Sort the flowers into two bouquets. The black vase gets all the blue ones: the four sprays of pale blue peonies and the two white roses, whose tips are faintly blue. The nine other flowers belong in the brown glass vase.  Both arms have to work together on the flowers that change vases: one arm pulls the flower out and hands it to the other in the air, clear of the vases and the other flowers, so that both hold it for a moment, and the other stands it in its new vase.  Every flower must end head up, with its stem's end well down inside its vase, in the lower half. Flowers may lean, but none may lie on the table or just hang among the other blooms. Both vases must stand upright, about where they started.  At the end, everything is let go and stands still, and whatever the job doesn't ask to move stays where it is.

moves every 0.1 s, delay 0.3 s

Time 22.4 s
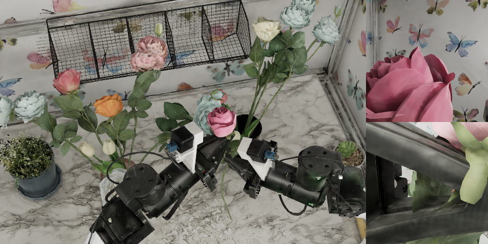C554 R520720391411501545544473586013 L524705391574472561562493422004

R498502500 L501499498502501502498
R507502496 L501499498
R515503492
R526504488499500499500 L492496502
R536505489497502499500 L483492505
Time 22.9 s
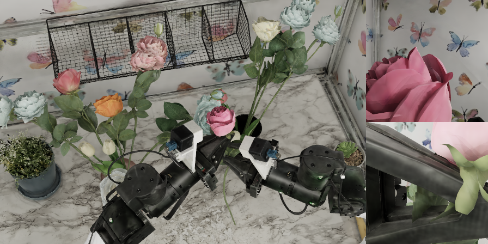C554 R520719391411500545544474586020 L524705391574472562562492422003

R538507491493503500500 L471488510501499500498
R536509494490504501500 L466487510
R525513499490505499500 L474491506499503499498
R515516502489506499500 L475493506498504499498
R509516504489506498500 L475494507497506499498
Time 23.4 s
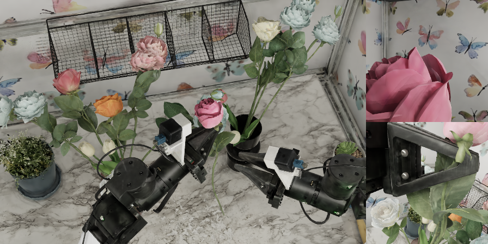C554 R530717383409498541540478589020 L516702395571471564566494425003

R508515503488505499500 L468491509497505499498
R506514503491504499500 L479493503497506499498
R507511504492504500500 L482494502496507499498
R508509504492504500500 L479495505496507500498
R508509503492503500500 L469493512496505499498
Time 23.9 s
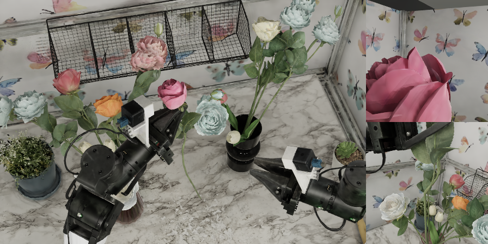C554 R535719381409500542542489590020 L501697402568469567569494428003

R505509503494503499500 L480497508496505499498
R505508504496503499500 L483500507495506499498
R504506504497503499500 L479499509496506499498
R504506504498502499500 L468497514497503499498
R504506504 L468500518498503499498
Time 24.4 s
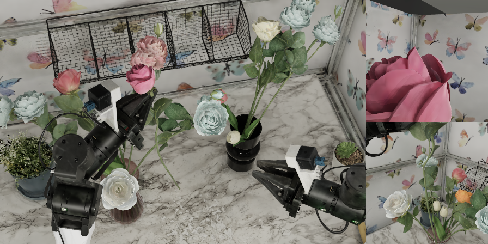C554 R537720381410502544544497590020 L489694406568470567569492428003

R503506503 L472504518498503499498
R502506502 L473506519498503500498
R500506502 L472509521497502500498
R499505501 L472512525497501500498
R499503500 L472515526497500500498
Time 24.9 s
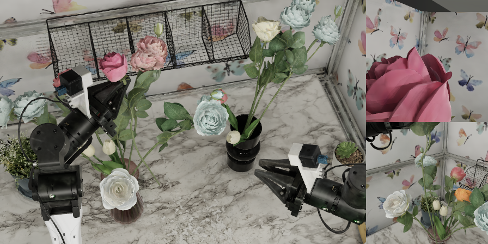C554 R538720382410502544544499590020 L475695414566473570570489429003

L481512519
L482510517498500500498
L484507514499500500498
L483507514499499500498
L484507514498499499498
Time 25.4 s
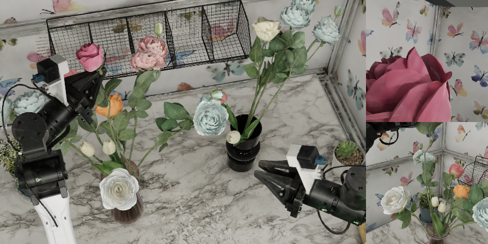C554 R538722382411504545545498589020 L463700424565476572572487431003

L488506511
L490505509499499499498
L492504508
L492504508
L490505510498499499498
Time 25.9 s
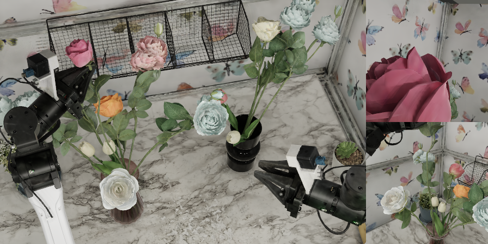C554 R538722382411504545545498589020 L457702429564477574573487433003

L489507511497499498498
L489507511497499498498
L493504507
L496502504
L497502503
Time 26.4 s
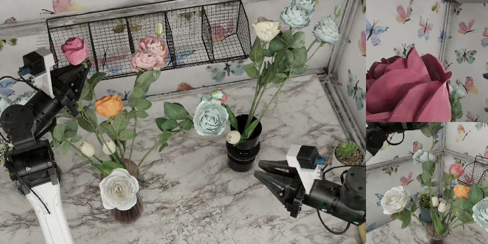C554 R538722382411504545545498589020 L455703431563477574574487434003

L498501502
L498501502
L498501502
L498501502
L498501502
L498501502
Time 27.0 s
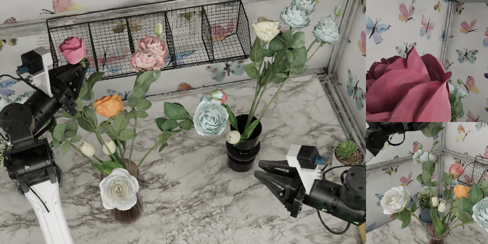C554 R538722382411504545545498589020 L454704432563478575574486434003

L498502502
L499501502
hold
hold
hold
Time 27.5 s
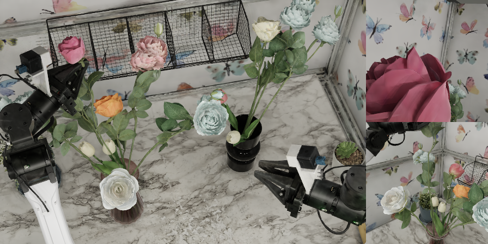C554 R538722382411504545545498589020 L454704432562477575574485434003

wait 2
L500501498502500502509
L499503498503499503500
L499511497504499504500
L500514493506499505500
L504518486508500506500
L506517481511500507509
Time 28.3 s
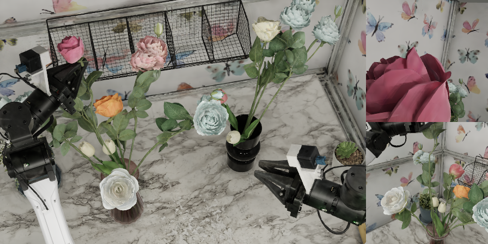C554 R538722382411503545545499589020 L452707435562478575574484434004

L509521481511500507500
L510522484510500507500
L512524491508500507500
L514526497506500507500
L517526503504500507500
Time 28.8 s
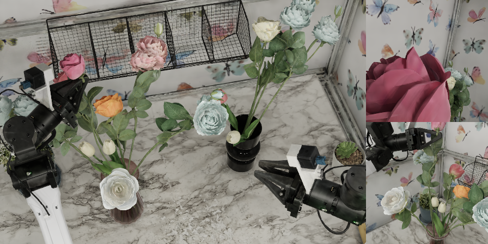C554 R538722382411503545545499589020 L451721435562480576575484435005

L519526507502500507500
L519525510501499507500
L518528512500498507500
L517532515498498507500
L516535516497498507500
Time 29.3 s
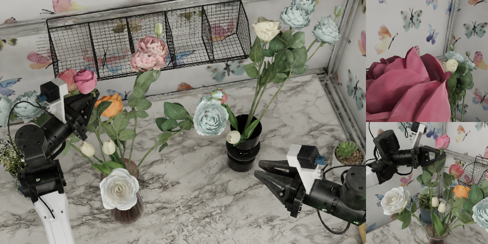C554 R538722382411503545545499589020 L455736438564484575574487434005

L514537517496497507500
L513542519495497507500
L511542519495497506500
L509540517495498506500
L507531513497498505500
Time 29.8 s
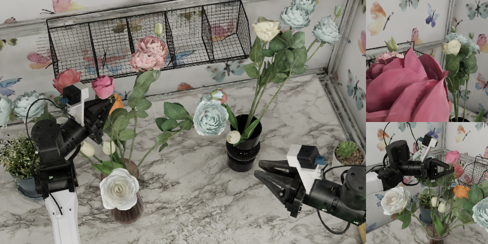C554 R538722382411503545545499589020 L462748443565491575574489434005

L507524510498499505500
L505514505500499504500
L504508503501499503500
L502504501501499503540
L503503501502500502540
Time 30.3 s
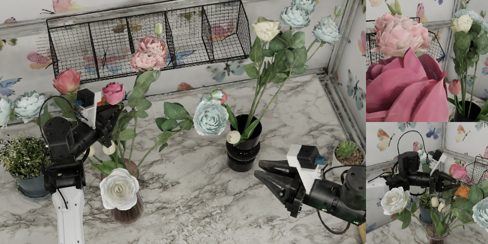C554 R538722382411503545545499589020 L465761448564500576576487436005

L503502500501500502535
L503502500501500502515
L503501500501500501508
L502501500
hold
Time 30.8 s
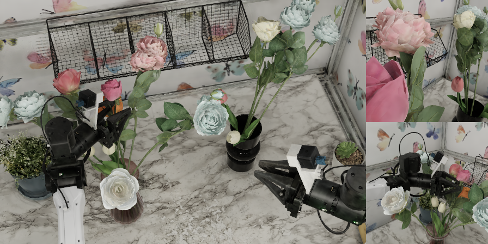C554 R538722382411503545545499589020 L465762449564501577577489437054

hold
L496499498
L491499497
L485499493
L479498489
L475497481
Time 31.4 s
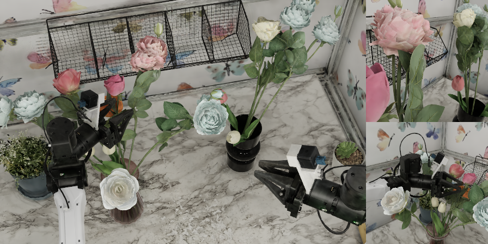C554 R538722382411503545545499589020 L466763449564501577577489437058

L476495474502502501500
L480494463505503501500
L485495456507503502500
L491502453510502503495
L494505453512501504495
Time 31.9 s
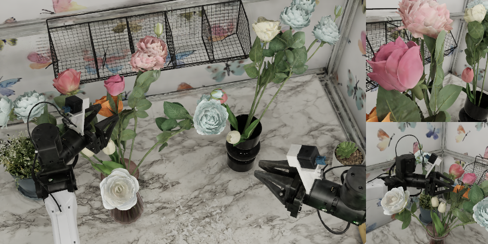C554 R538722382411503545545499589020 L456766446561503579579487440058

L497503462511501503495
L499503464513500504495
L500505464514499505495
L500510462514498505495
L501511462515497506495
